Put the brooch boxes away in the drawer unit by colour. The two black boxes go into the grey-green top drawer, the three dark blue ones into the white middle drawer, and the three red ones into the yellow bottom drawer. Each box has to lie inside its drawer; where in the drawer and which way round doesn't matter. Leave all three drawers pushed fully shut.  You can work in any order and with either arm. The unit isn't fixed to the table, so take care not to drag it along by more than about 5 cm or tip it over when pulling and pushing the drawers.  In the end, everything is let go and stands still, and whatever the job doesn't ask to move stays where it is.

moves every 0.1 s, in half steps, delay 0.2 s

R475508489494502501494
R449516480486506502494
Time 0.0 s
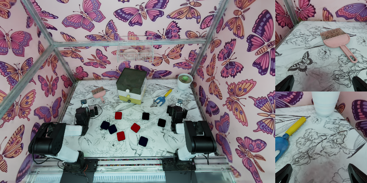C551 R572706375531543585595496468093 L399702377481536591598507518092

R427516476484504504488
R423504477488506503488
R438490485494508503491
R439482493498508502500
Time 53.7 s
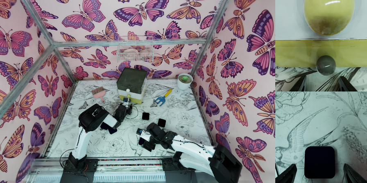C551 R505714314447583519536501593079 L475720393526535590596503471051

L493416475486498502500
L497454492488498503500
L503474508492498501500
L506476515
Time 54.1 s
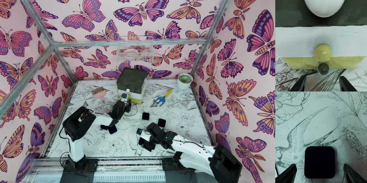C551 R505714314447583519536501593079 L475703390527538589595502470051

L506472517500498496500
L501480512
L501488510
L503496510
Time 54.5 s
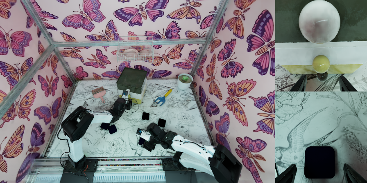C551 R505714314447583519536501593079 L476699393527539588595502470051

L506496513500500496500
L504500516
L504502514500498498500
L506500513
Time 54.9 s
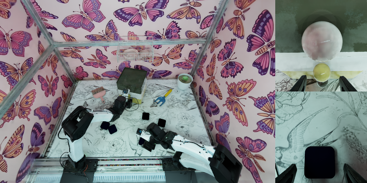C551 R505714314447583519536501593079 L477698395527538588595501470051

L505498509
L502498504
hold
hold
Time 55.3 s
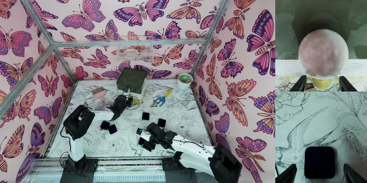C551 R505714315447583519536501593079 L478697397527538589596501471051

hold
L500502502500500498495
L501504508500500498495
L501504508500500498491
L501500506500500498491
L502498500502500498491
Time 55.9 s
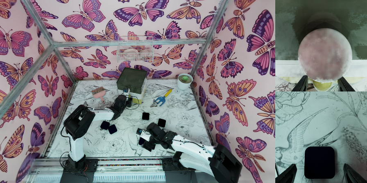C551 R505714315447583519536501593079 L477698398527538589596501471045

L502496500502500498491
L502496500502500498491
L502496500502500498491
L500496500502498498491
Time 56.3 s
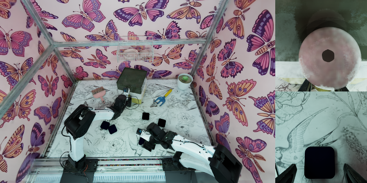C551 R505714315447583519536501593079 L478698398527538588595501470030

L498496500502498498491
L498496500502498498495
L500496500502498498495
L496494480502498498495
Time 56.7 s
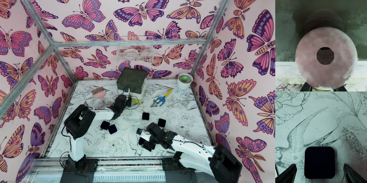C551 R505714315447583519536501593079 L478698398528538588595501470029

L495492460502498498506
L484494433
L472496413498496500500
L478494428
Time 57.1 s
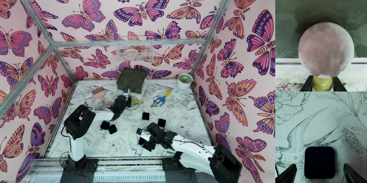C551 R505714315447583519536501593079 L477698396528537589595500470029

L478496430496496500500
L475496424494498501500
L476498428
L473498425
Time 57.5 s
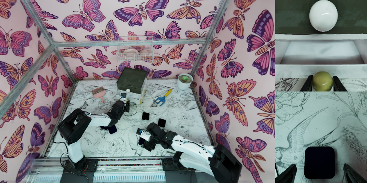C551 R505714315447583519536501593079 L474698384527538589596500471029

L476498428496498502500
L474498431
L477498438496498502500
L480498448
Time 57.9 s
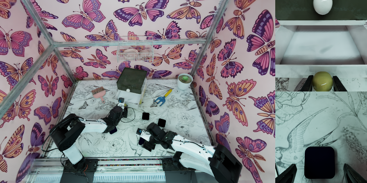C551 R505714315447583519536501593079 L471698373527539588596500471029

L481498454
L483498460496498502500
L484498470
L487498471
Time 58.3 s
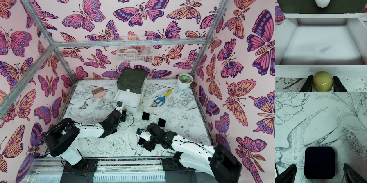C551 R505714315447583519536501593079 L469698367526540588596500471029

L487498473
L489498471498500500500
L489498471
L488496469498502502500
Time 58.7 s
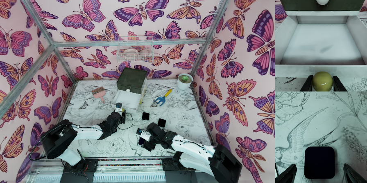C551 R505714315447583519536501593079 L468698365526540588596500471029

L491496475
L492496481
L494496487
L495496489
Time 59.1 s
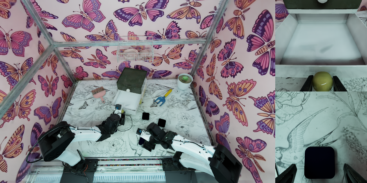C551 R505714315447583519536501593079 L467698362526541588596500471029

L495496489
L495496489
L495496491
L497496494
hold
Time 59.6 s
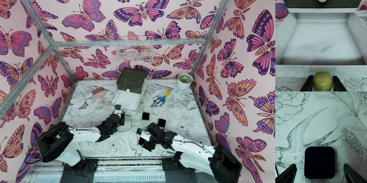C551 R505714315447583519536501593079 L467699361526542587596500471029

hold
L502496502
L502496502
L502496502
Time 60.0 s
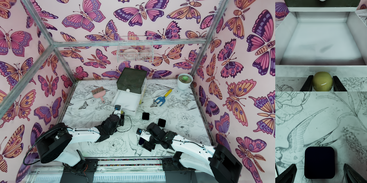C551 R505714315447583519536501593079 L467699361526542587596500471029

L502496502
L502496502
L502496502
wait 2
R493508505503500506495 L502496502500500500540
R485518510505500509495 L502496502500500500540
R494536503502500504495 L500498502500500498533
R509556491498500496495 L500504502498498498511
R513544488498500496495 L496504484492506503506
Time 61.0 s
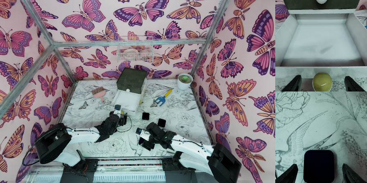C551 R503715316445581520535501594074 L467697361527541587595501470071

R509528493500500498495 L492502467485512508500
R506512497500500500495 L487500459479524508500
R506510497500500500495 L483506458475532511500
R507514495500500498495 L481524458472540515500
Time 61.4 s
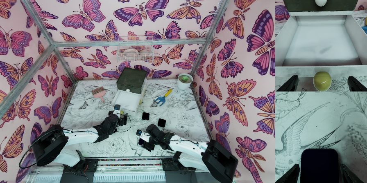C551 R504719315446582519535501594068 L466695359529541586595501468078

R507514493500500498495 L477538458468544518500
R507512493500500498495 L479544456466548520500
R507510495498500498495 L481544454466550520500
R504504500500500498495 L483540456468550518500
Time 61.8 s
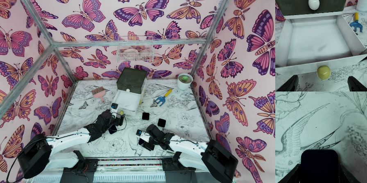C551 R504720314446582519535501594060 L462691356542549576588501452078

R502502500500500500495 L485532459472550515500
R502502498500500500495 L486526461474550515500
R502502500500500500495 L485524459474550517500
R509496493497500494507 L483524458474554517500
